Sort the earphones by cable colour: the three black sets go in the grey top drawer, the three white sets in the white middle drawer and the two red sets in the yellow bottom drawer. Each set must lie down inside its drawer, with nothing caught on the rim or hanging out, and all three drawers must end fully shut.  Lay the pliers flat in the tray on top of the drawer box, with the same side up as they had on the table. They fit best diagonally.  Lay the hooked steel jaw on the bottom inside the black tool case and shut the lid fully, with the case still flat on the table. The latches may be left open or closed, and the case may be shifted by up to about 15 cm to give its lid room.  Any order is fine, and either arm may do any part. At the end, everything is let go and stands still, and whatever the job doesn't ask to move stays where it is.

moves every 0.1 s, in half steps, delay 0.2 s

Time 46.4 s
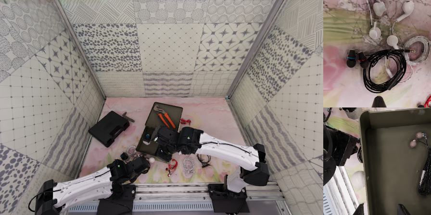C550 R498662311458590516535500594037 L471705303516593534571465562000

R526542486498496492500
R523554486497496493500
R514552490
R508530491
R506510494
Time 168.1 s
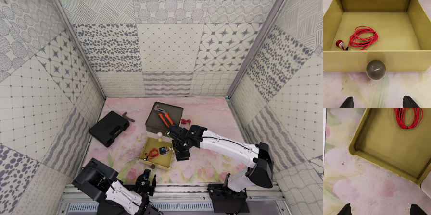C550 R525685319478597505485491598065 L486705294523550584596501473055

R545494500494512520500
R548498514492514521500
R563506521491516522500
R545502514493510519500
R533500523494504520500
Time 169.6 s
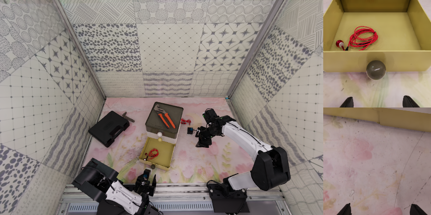C550 R556691342462592504515502599065 L486705294523550584596501473055

R501498569500504514500
R498498567500502514500
R500496571500502514500
R503500585499504516500
R503502563496506514500
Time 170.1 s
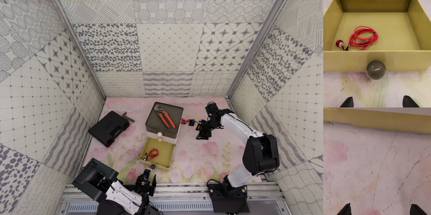C550 R559693357457590505519504598065 L486705294523550584596501473055

R502502560496504514500
R503500563495506516500
R505502579495506516500
R503504559493506515500
R496510554493506515500
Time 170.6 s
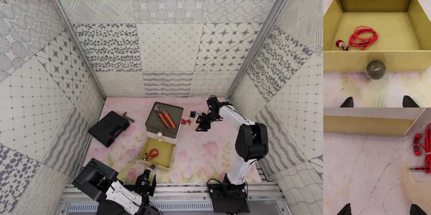C550 R563695374454588507525505597065 L486705294523550584596501473055

R488514556490506515500
R485518569492508516500
R485516554493506515500
R479520534493506512500
R472518525494504510500
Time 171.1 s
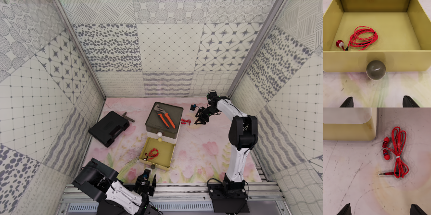C550 R563699387451587508528507596065 L486705294523550584596501473055

R465518525494502510500
R466520524495502508500
R464518520495500508500
R464512515496500510500
R467508515497500508500
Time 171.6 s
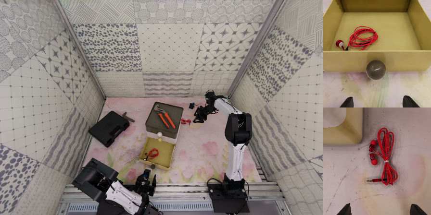C550 R562703392450586507530509595065 L486705294523550584596501473055

R468508513497502508500
R468510513497500508500
R470512514497500508500
R474510512497500508500
R476506508497500508500
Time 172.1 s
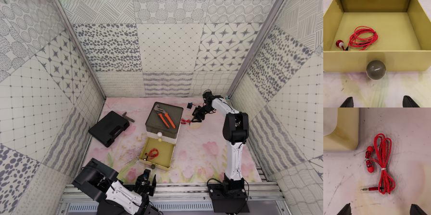C550 R559705394450586507530509595065 L486705294523550584596501473055

R478502505497500508500
R478500505497500508500
R477500502497500508500
R478502501497500508500
R481502500497500508500
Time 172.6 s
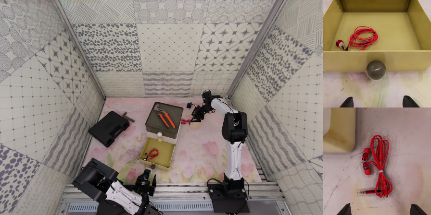C550 R559706395449586507530510595065 L486705294523550584596501473055

R487500501
R494500501
hold
hold
hold
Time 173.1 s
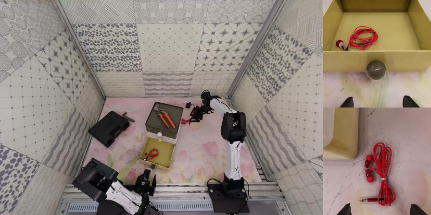C550 R556706395447584506530512595065 L486705294523550584596501473055

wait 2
R479520499504496500495
R456540498511492502495
R441554496512490503500
R450556497510492504500
R469548509508496503500
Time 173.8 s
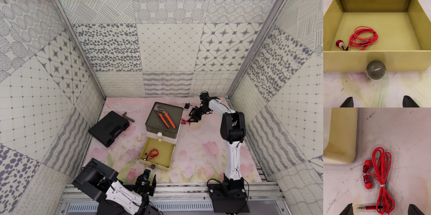C550 R551711394446584506526510596061 L486705294523550584596501473055

R488540511
R498538506
R498526499
R500518496
R502516494
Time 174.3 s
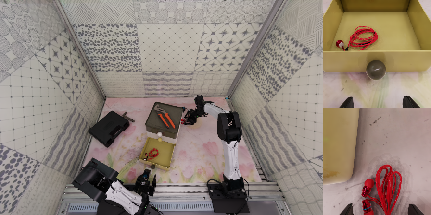C550 R547716396444583509524506597061 L486705294523550584596501473055

R501516491
R501516491
R502516489
R502514489
R500510493
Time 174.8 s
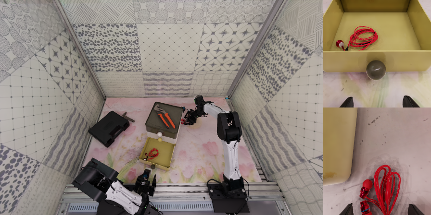C550 R547717396444583509525506597061 L486705294523550584596501473055

R499504497498500499460
R500500500501500498460
R500500500501500498460
R501504498501498498470
R503504499502498497471
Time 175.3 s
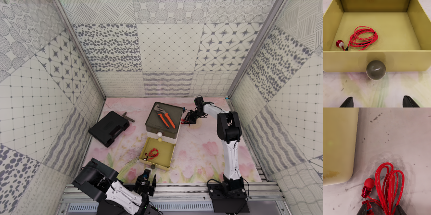C550 R547718395444582508525508596030 L486705294523550584596501473055

R503504499502498497471
R501490498
R503476499
R503440499
R502404501
R502408501
R506430499505500496490
R508450495505500496491
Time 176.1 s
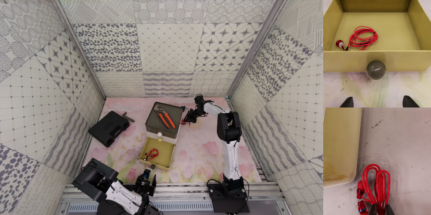C550 R546712396444582507525509596010 L486705294523550584596501473055

R506454502507500497492
R506452506508500498492
R505452508511500498492
R504454509511500498492
R502462511510500499492
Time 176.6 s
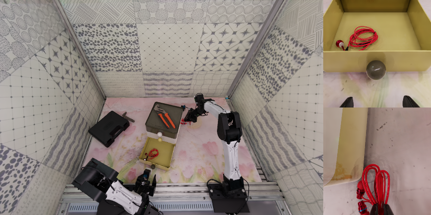C550 R547711394445583505525511596009 L486705294523550584596501473055

R502480508
hold
R502512497
R501512498
R501512498
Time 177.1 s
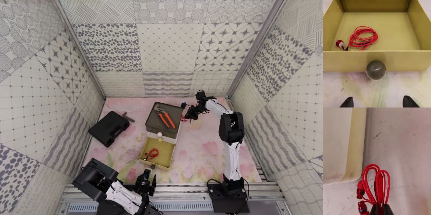C550 R547704396445583509525506597008 L486705294523550584596501473055

R499512497
R499510497
R499510497
R499510497
R499510497
R499510497
R530504493
R559500490
R582492486
R572482491
R566468478
R560456462
R558452449503496502493
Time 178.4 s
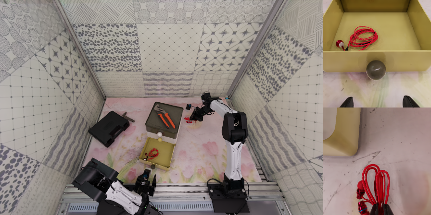C550 R560708394447584508527508596008 L486705294523550584596501473055

R535448437
R513454428503498502493
R491462414
R484466447506498502493
R479470451507500500493
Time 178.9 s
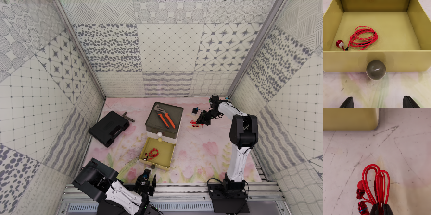C550 R566704379447585505526510596008 L486705294523550584596501473055

R477472450507502500493
R475476427504504498493
R483474452504504498493
R484472454507506497493
R484478450505506496493
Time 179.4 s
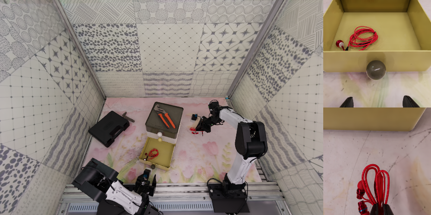C550 R562701365448585504523510597008 L486705294523550584596501473055

R479482425502506497493
R483478449504506498493
R484478454504506498493
R484480450502508497493
R479484428500506496493
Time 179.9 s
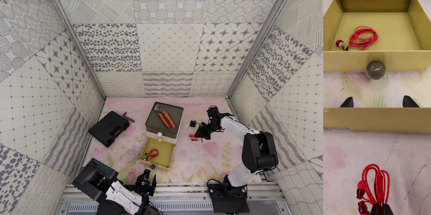C550 R558699353450586505524508597008 L486705294523550584596501473055

R485484445501506498493
R484482450501508498493
R483486444499510497493
R477486424498508496493
R484486447501508498493
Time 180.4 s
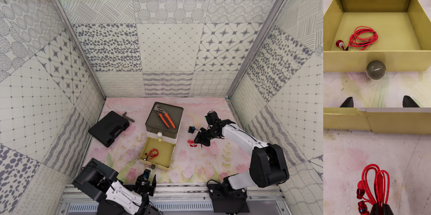C550 R554698340452587504524508597008 L486705294523550584596501473055

R481484452499510497493
R475490446498510496493
R467490429497508493493
R479488451498510496493
R470488462498514496493
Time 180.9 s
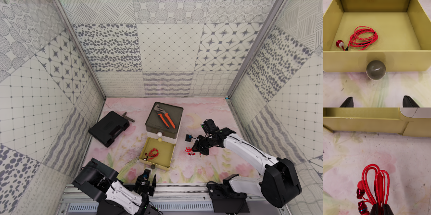C550 R547696325453588503522508597008 L486705294523550584596501473055

R457492463498516496493
R441492451498512496493
R458490473501514498493
R450488497503518502493
R434486510505518503493
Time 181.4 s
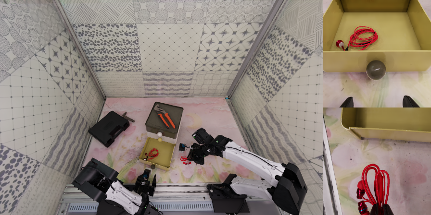C550 R539695313457590499520510597008 L486705294523550584596501473055

R411484510505512503493
R427478518506512506493
R422474534508514510493
R418476540508514510493
R401478544506510509493
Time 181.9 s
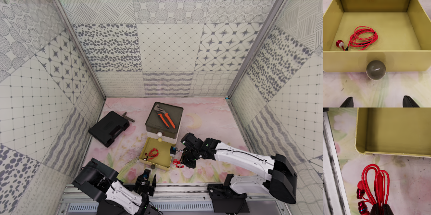C550 R529696312460591500524511596008 L486705294523550584596501473055

R422478538508508510493
R422476538508508510493
R417476538508508510493
R399478543506506509493
R423482536506506509493
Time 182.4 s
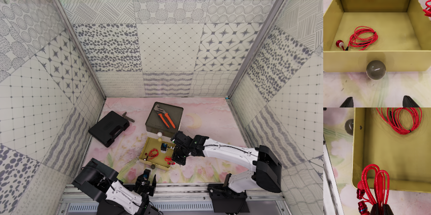C550 R515695316459591501526510596008 L486705294523550584596501473055

R428498535506506509493
R429512533505506508493
R433512531505506508493
R451530526506506509493
R472542518508506510493
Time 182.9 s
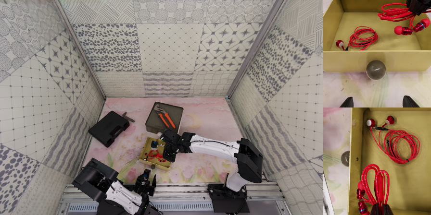C550 R502699320460592501526510596008 L486705294523550584596501473055

R481548514506506509493
R488556511504504505493
R485540512506504506493
R481526514506504509493
R480510516506504509493
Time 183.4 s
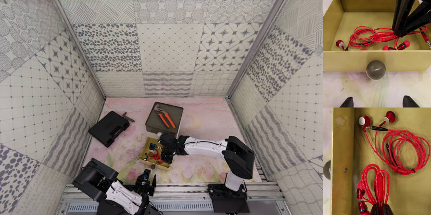C550 R502709320460592502527510596008 L486705294523550584596501473055

R481504514505504508493
R485500512503504507493
R488500511504504505493
R489500510502504504493
R492500509
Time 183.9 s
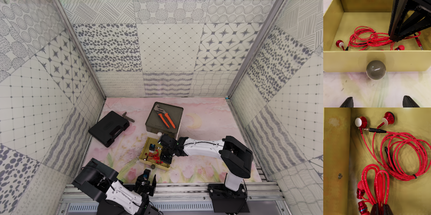C550 R500710321457590503526509596008 L486705294523550584596501473055

R493502507503504502520
R496500507502502501520
R497500505502502501515
hold
hold
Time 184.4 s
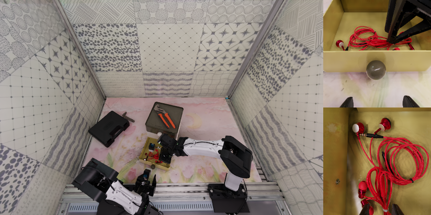C550 R499710322456590505528508596026 L486705294523550584596501473055

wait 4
R500486500
R500472500
R500438500
R499404502
R518386497504506505500
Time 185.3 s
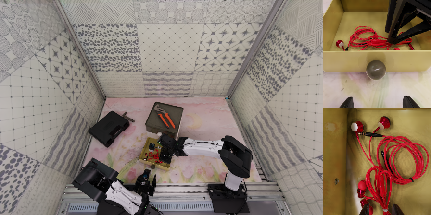C550 R500710322458591504528509596026 L486705294523550584596501473055

R544382490507512507500
R576412482507518507505
R594450479507524504505
R599484478504526500500
R597492485506528502500
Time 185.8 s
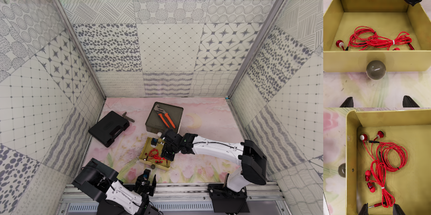C550 R507692321453588511534506594031 L486705294523550584596501473055

R591484491508530505500
R587478493511530509500
R585476497512530510506
R587480498511530509506
R585484497510528506500
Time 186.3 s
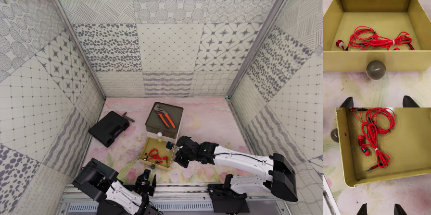C550 R525692316454586522548503588033 L486705294523550584596501473055

R562488499507522504500
R556492498505520503500
R550496499503518502500
R552498497504516500500
R546494498504514500500
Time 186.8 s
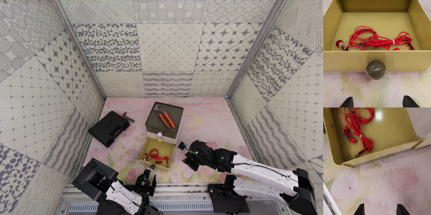C550 R537690315454583531559502581036 L486705294523550584596501473055

R539494499504512500500
R534498498503512499500
R532498499503510499500
R531498500503510499500
R529498499503510502500
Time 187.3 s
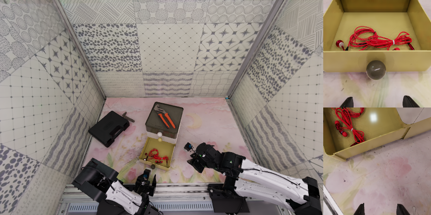C550 R543689314455582535563501578036 L486705294523550584596501473055

R528496501503510502500
R521498501502508501500
R515496502
R512498503
R512498503
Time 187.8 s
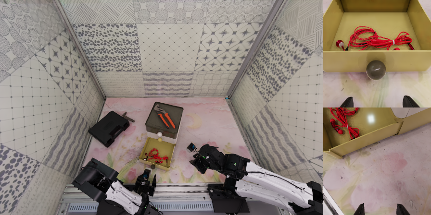C550 R546689313456582537565501576036 L486705294523550584596501473055

R510496504
R508496503
R508496503
R505498503
hold
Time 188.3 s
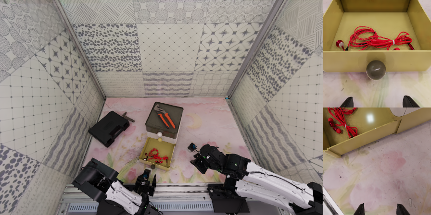C550 R547689314456581538566501575036 L486705294523550584596501473055

hold
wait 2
L506506520
L512512541497500501500
L520514555
L534512555497506498500
